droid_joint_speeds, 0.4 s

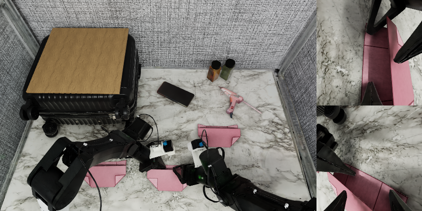R joints 33 81 23 14 -16 31, 247 -83 39, 41 61 -68, 30 -80 -53, 64. L joints -34 116 64 -20 44 41, 261 -9 15, -21 -69 -69, -95 -1 30, 0. Camera 2 -10 862, 53 2 -85, 2 -100 -1

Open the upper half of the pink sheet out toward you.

[0.52, -0.40, 0.13, -0.48, 0.39, 0.34, 0.30, 0.00, 0.01, 0.01, -0.01, 0.00, 0.00, 1.00]
